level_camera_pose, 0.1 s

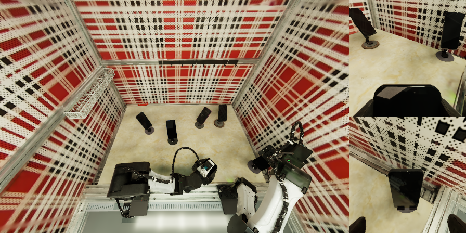R 519 559 176, 62 69 37, 50 1 -87, 93. L 198 647 167, 80 21 57, 58 -1 -81, 71. Camera 799, 0 77 63, 100 0 0
R630640294562569537550501413093 L550662292580521557558499419071

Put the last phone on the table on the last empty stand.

R630640294562569536550501413094 L549663291580522555557500418037
